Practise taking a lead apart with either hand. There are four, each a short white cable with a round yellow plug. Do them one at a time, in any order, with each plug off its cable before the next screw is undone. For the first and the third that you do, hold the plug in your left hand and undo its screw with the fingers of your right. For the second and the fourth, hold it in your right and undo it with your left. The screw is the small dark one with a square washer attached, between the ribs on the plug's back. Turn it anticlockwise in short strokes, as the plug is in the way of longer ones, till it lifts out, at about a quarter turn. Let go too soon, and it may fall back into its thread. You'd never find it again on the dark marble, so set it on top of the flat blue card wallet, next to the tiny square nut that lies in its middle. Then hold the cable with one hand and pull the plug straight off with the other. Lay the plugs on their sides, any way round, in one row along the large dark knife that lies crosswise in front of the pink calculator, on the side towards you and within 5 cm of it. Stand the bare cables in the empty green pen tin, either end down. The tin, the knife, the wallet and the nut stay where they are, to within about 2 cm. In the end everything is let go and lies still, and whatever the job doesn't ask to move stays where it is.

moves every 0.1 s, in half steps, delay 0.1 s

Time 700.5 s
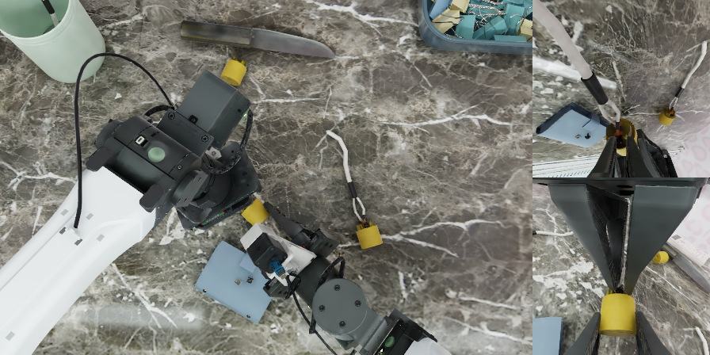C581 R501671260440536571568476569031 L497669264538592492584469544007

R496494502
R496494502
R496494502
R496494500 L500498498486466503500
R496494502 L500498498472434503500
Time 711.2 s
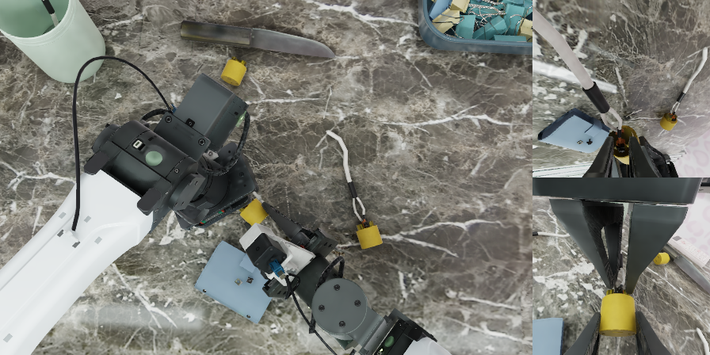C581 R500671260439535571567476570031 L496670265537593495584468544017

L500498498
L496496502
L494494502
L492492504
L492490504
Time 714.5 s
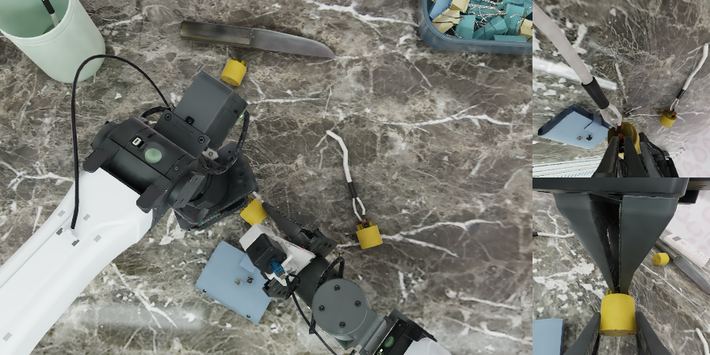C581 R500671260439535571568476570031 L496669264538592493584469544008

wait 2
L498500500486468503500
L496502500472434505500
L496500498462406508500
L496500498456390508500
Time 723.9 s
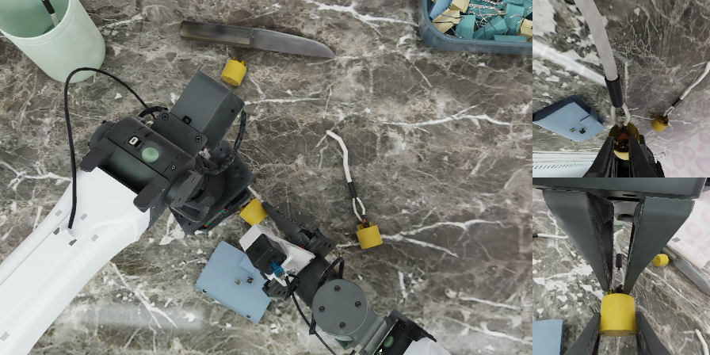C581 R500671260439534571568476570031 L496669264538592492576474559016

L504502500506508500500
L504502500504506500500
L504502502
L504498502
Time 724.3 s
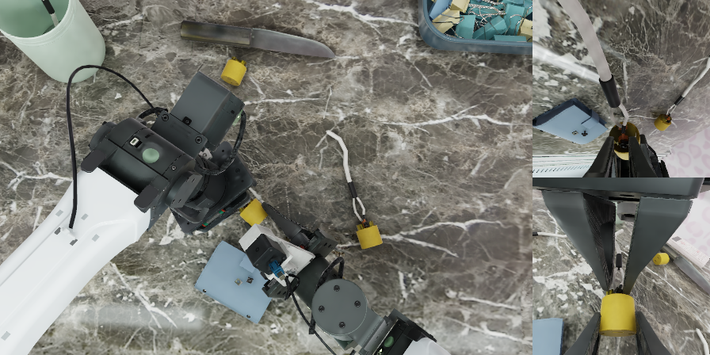C581 R500671260439535571567476570031 L496669264538592492578472556016

L504498502
L504500502
L504498502
L504498502
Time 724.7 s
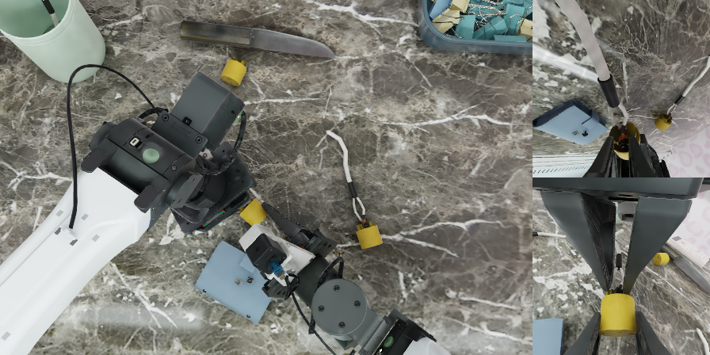C581 R500671260439535571568476570031 L496669263538592492579472555016

hold
L504498502
L502498502
L502498502
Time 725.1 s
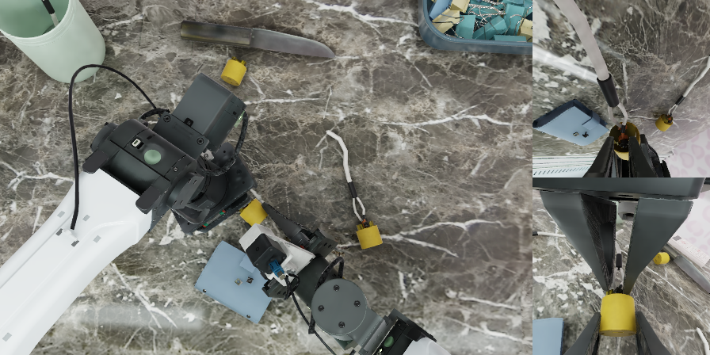C581 R500671260439535571568476570031 L496669264538592493579472555016

L502498502
L502498502
hold
L502498502
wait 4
L502500500500500500490
L502500500500500500490
L500500500500500500495
hold
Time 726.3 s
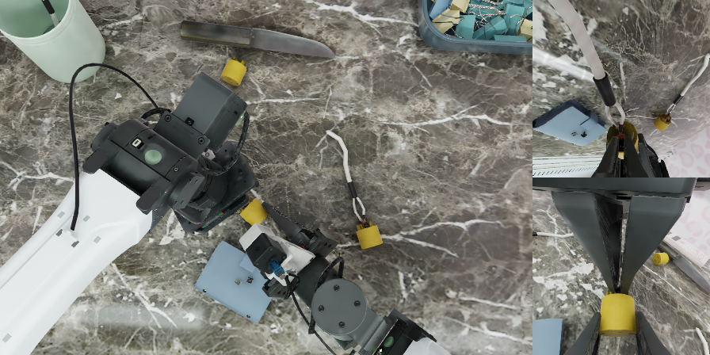C581 R500671260439535571568476570031 L496669264538592493579471554008

hold
hold
L498502498488472503500
L498502498476446505500
L496502496468422506500
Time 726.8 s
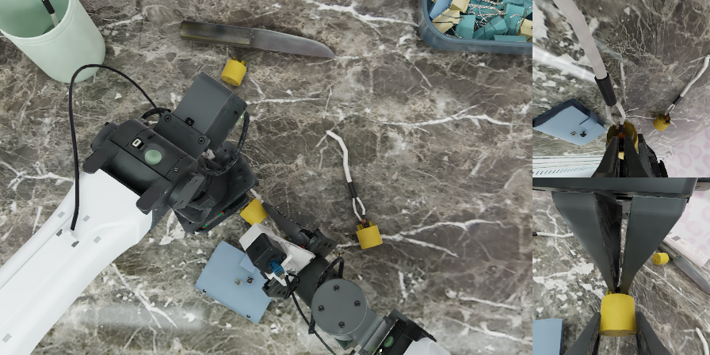C581 R500671260439535571568476570031 L496669264538592493577473558008

L496500496462410506500
L496500496470430505500
L494500496480454503500
L492496496488474503500
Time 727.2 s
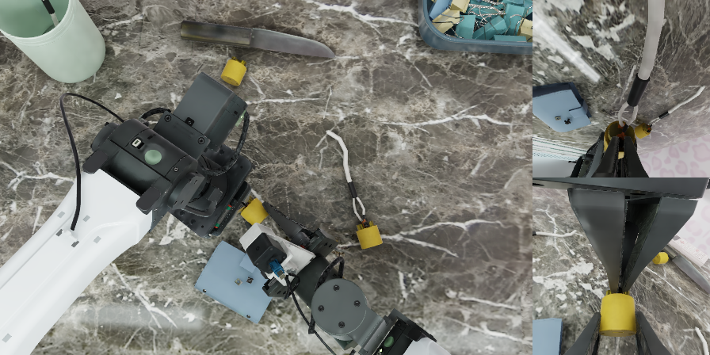C581 R500671260439535571568476569031 L496669264538592494554484583008

L492494496492484502500
L490490496494488500500
L488486497494488500500
L484484499494490500500
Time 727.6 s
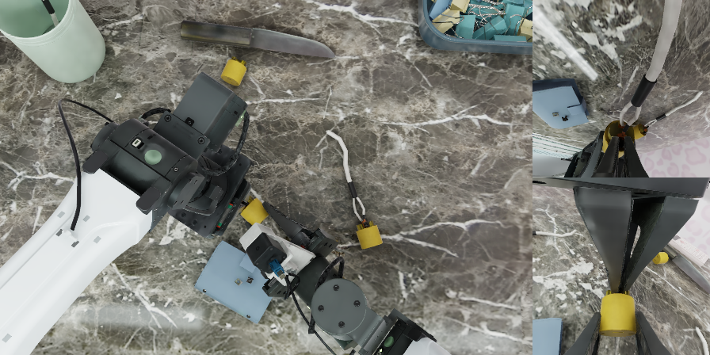C581 R500671260439535571568476569031 L496669264538592494550485586008

L482480499494490500500
L484482499496490500500
L488484497496492500500
R502504500 L488486497496492500500
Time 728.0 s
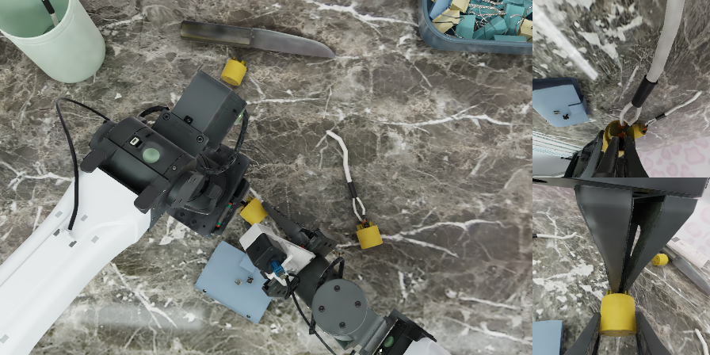C581 R500670260439534571568476569031 L496668264538592493549486586008

R502504500 L488486499496492500500
R502504500 L488488497496492500500
R502504498 L488488497496492500500
R502504500 L490490496496494500500
R502504500 L490494498
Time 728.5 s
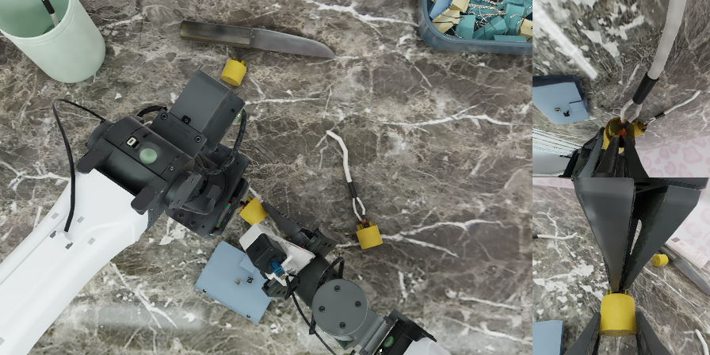C581 R500670260439534571568476570031 L496667264538592493548487587008

R502504500 L492498500
R502504498 L496500504
R502504498 L500498504
R502504500 L500498504
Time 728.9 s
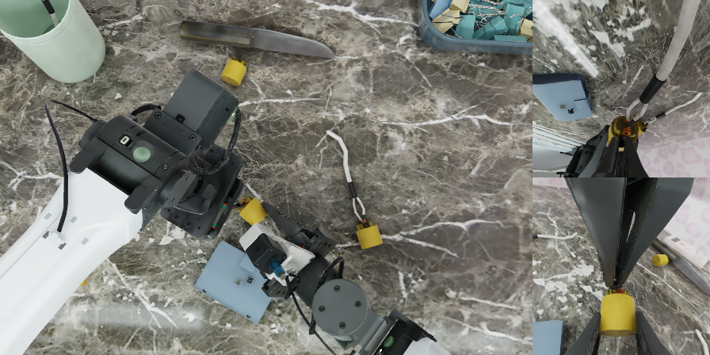C581 R500670260439534571568476570031 L495666263538592492546488588008

R502504500 L500500504
R502504498
R500504498
R502504498
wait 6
L488494497502506504500
L476488491500512508500
R500504496494494502490 L459474482505526514500
R500506492488486503490 L445462473507538518500
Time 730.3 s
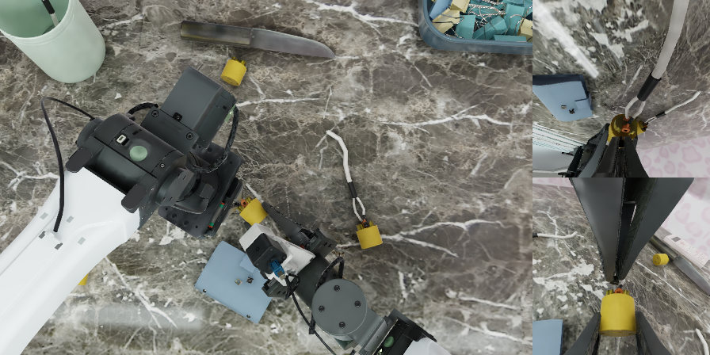C581 R500671260439535571568476570031 L494665263537592492549488587008

R506502496478474507490 L448466454513550523500
R514498499471466511490 L453472440515560527500
R518494501465460516490 L467492427515564529500
R512492497463454518490 L480510419513568531500
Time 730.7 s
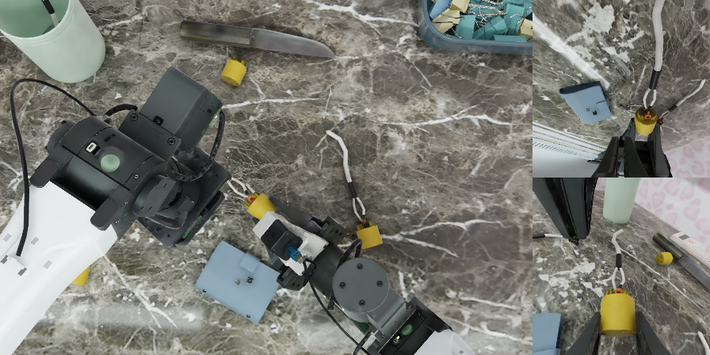C581 R504670262432538563563485576031 L487658260529596495566484573008

R506490494461452520490 L494534414514568533500
R506490490459450520490 L502546418514564533500
R507488486459448520490 L515566427513560529500
R511490485459448520490 L529578437515554525500
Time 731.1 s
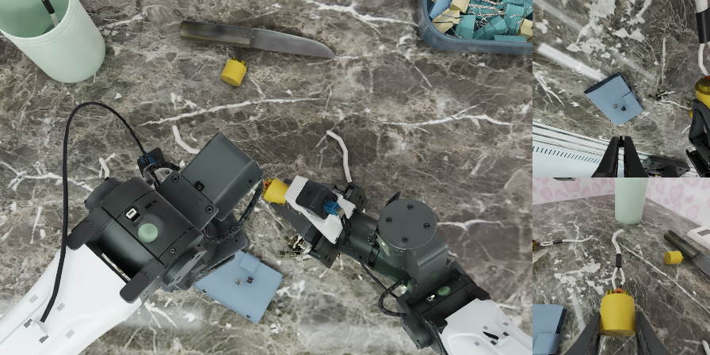C581 R508666267420539545550504586031 L489661247515599495588489546008

R513496483457448520490 L534588452513542521500
R517506481453448518490 L536592464509534518500
R517508481453450516490 L525584481505522516500
R519502485457454518490 L513578487501514516500
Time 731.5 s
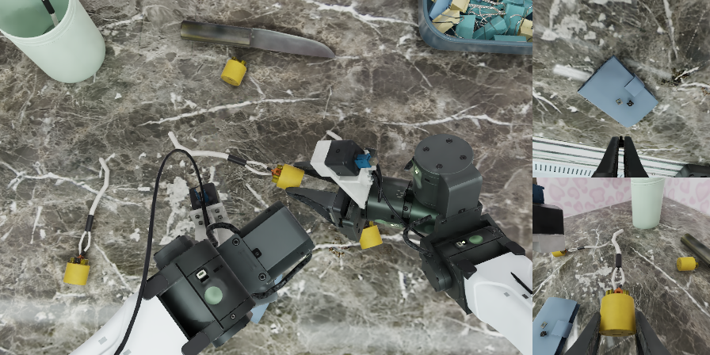C581 R512662271410536523532521592031 L495670238507600499596493525008

R515502485465462516490 L502558490499508514500
R511506485471472513490 L498544490499508512500
R505510478476480509490 L491538488497506512500
R501512476480486507490 L489536486497506512500
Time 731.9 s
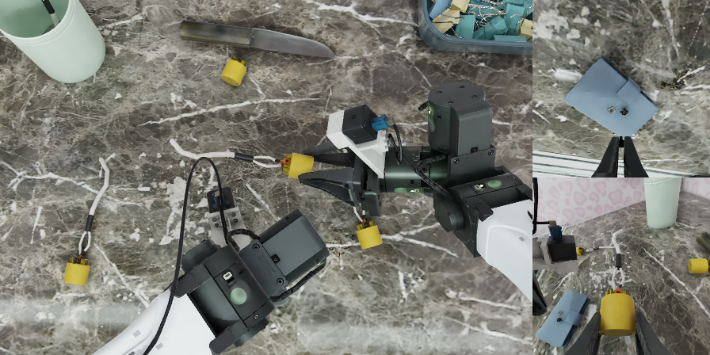C581 R515660274406533507518531593031 L497675238506600500597494523008

R499512478484490505490 L487536487497506512500
R499512484486492505490 L487536485497506512500
R500510490488494505490 L487534485495506512500
R500510490488494505490 L487532487495506512500
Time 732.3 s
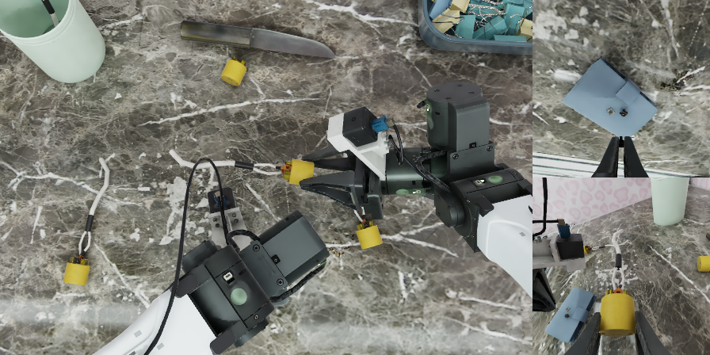C581 R515661272405532503515534593031 L497675238506600500597495522008

R500508492490496504490 L487528489497504512500
R500506494492498502490 L490518492498502508500
L494506496
hold
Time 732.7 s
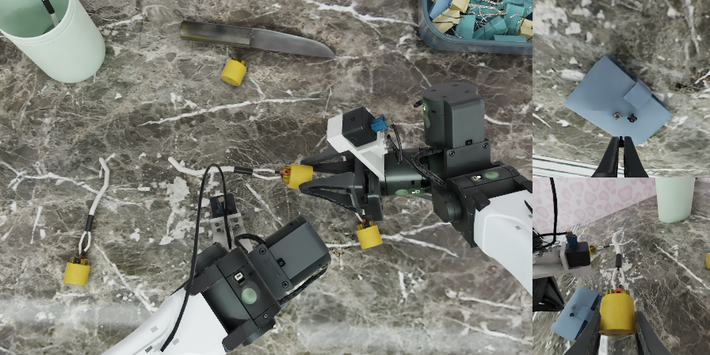C581 R515662271405531500512538592031 L496679236501600498598500520008

hold
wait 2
L500504498
L500510496
L500510496
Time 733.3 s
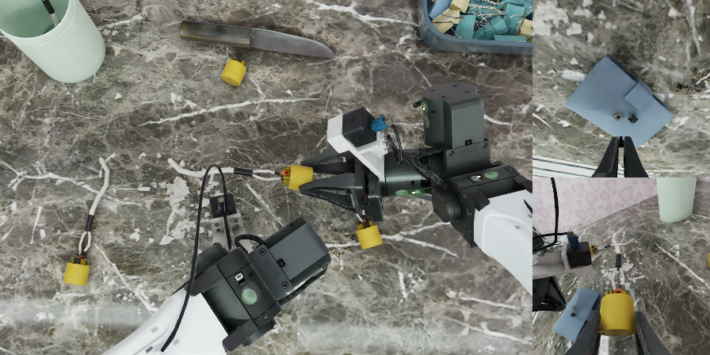C581 R515662271405530499512539591031 L495679236500600499598500520008

L502514498
L504514500
L504512500
L504508500
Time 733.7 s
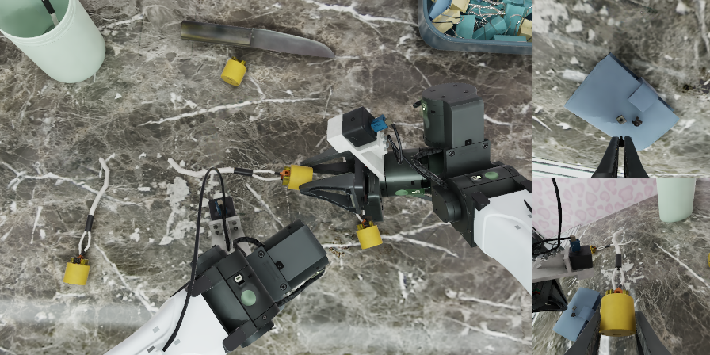C581 R515662271405530499512539591031 L495681235500600498598501520008

L506506500
L504506500
L502504500
hold
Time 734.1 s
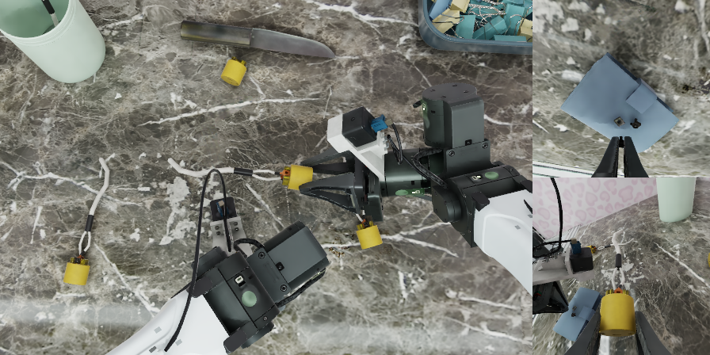C581 R515662271405530499512539591031 L495682235500600499598500520008

hold
hold
L500500500498500500508
L500500500498500500508
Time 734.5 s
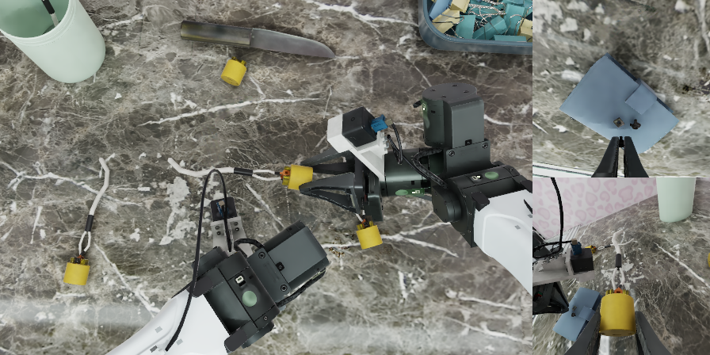C581 R515662271405530499512539591031 L495682235500600499598500520008

L500500500500500500506
hold
hold
hold
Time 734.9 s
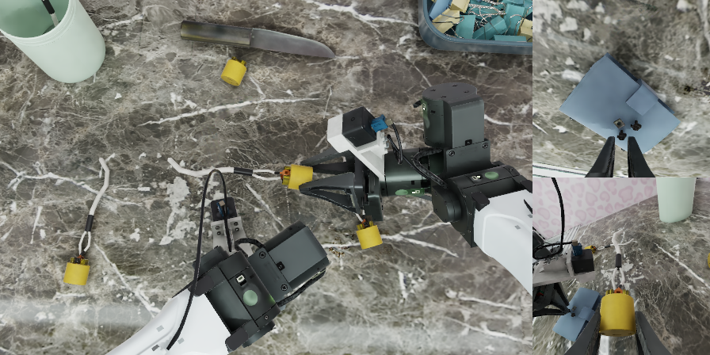C581 R515662271405530499512539591031 L495682235500600498598500520014

L506484502500498494500
L510472504501496488500
L513444517508488466500
L513416531513482445500
L505394554522474425500
L499390572528468411500
L494404576528468407500
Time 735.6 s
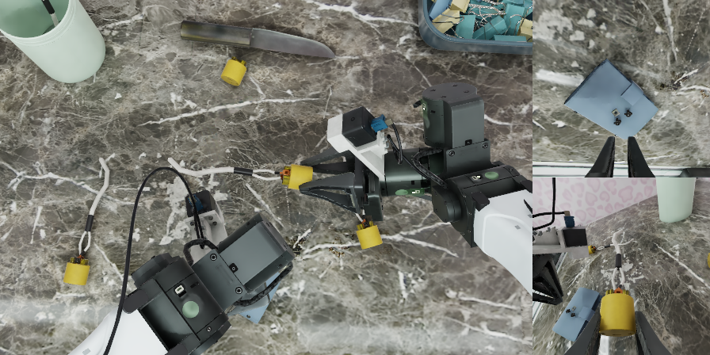C581 R515662271405530499512539591031 L493673239522597506593477528014

L494414578530470404500
L496416582533472402500
L496408586537474400500
L488404589541474400500
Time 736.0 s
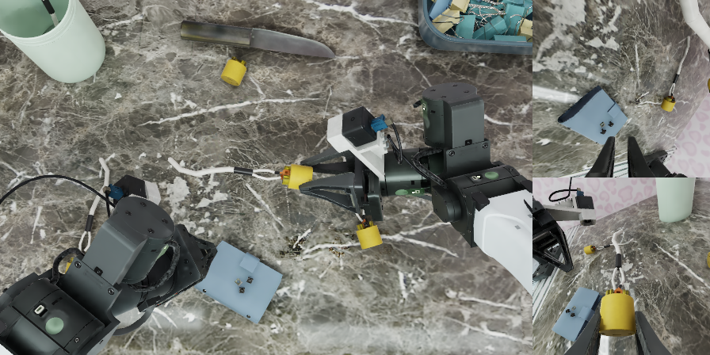C581 R515662271405531500512539591031 L485666249554580525569441542014

L482398591545474402500
L480412579544476412500
L479420569540480422500
L486436551533488444500
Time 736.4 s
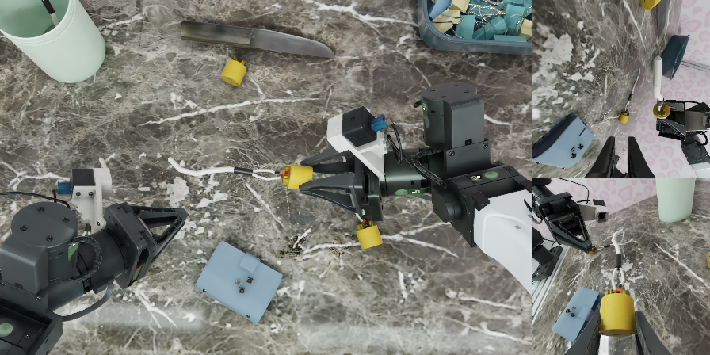C581 R515662271405531500512539591031 L477664260572552546531417546014

L490454537524492461500
L501452522521500475500
L505454514519502483500
L507456512517504487500
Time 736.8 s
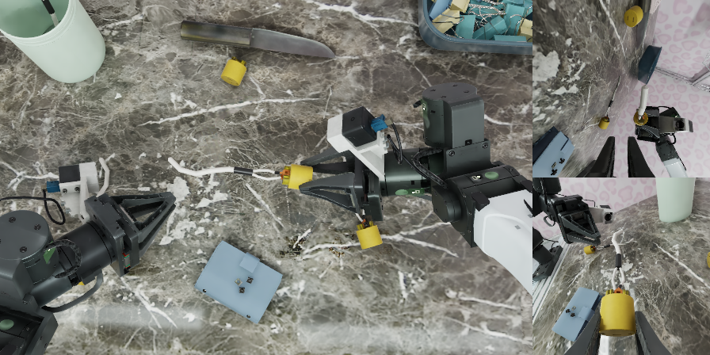C581 R515662271405531500512539591031 L475663265575538554514411544014

L506462508516504491500
L504468506514504491500
L504470506514504493500
L504472506512504493500
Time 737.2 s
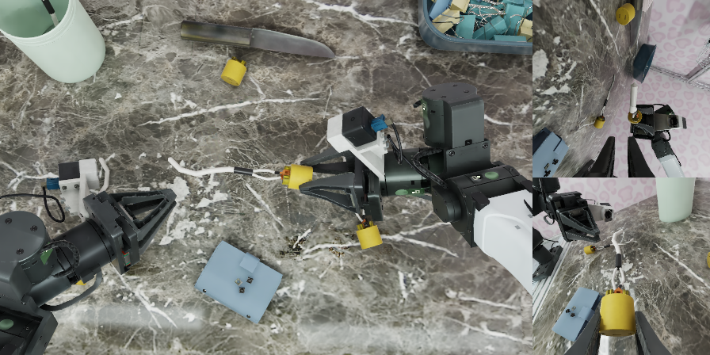C581 R515662271405531500512539591031 L475661266576535554512410542014

L502480504510502496500
L502488502506502498500
L500494500
hold
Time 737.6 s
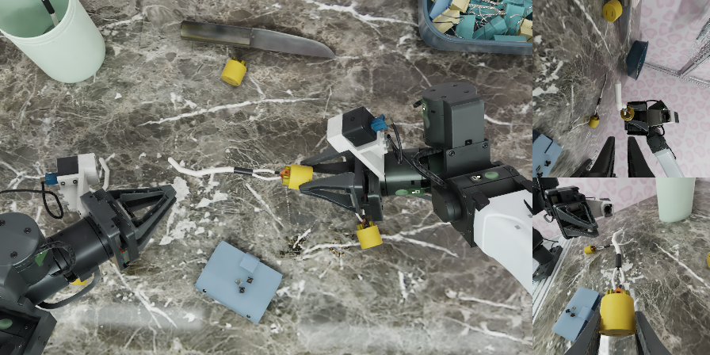C581 R515662271405531500512539591031 L476658266578531555510408537014

hold
hold
L500500500500500500538
L500500500500500500538
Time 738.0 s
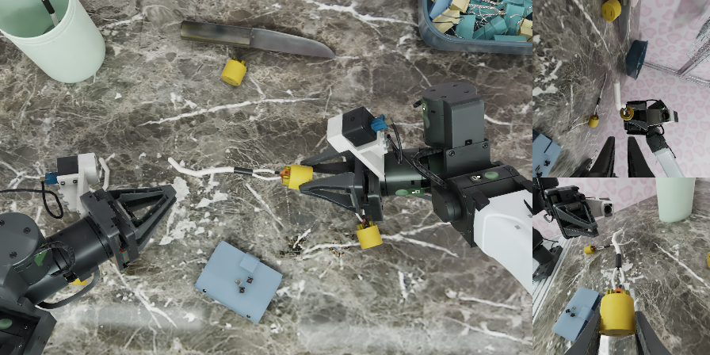C581 R515662271405531500512539591031 L476658266578530555510408537023

L500500500500500500520
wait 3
L504504506
L509506514
L517514525
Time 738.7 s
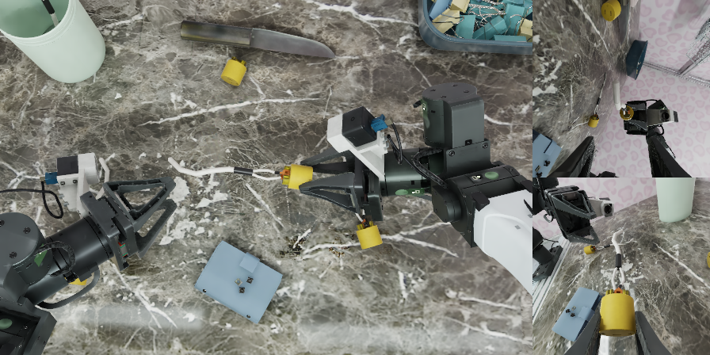C581 R515662271405531500512539591031 L476658266578530555510408537051

L524516535
L522506535
L522492537506498500500
L522488535508498500500
